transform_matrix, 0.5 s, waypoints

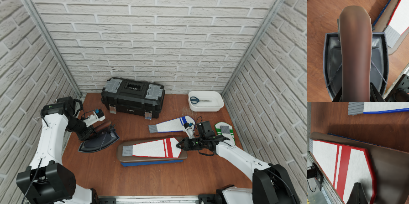R 258 -126 96, 17 70 -69, 23 -71 -67, 0. L 286 312 207, 11 -37 -92, -78 -61 15, 27. Camera -44 44 864, 63 -4 -78, -3 -100 2
right matrix: 0.959 0.226 0.173 0.258 0.040 -0.709 0.704 -0.126 0.281 -0.668 -0.689 0.096; gripper: 0.000
left matrix: 0.617 -0.779 0.110 0.286 -0.702 -0.608 -0.371 0.312 0.356 0.152 -0.922 0.207; gripper: 0.027

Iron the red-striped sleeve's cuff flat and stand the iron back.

right matrix: 0.966 0.210 0.151 0.254 0.054 -0.735 0.676 -0.129 0.253 -0.645 -0.721 0.086
left matrix: 0.849 -0.372 0.376 0.376 -0.315 -0.927 -0.205 0.423 0.425 0.055 -0.904 0.232; gripper: 0.000
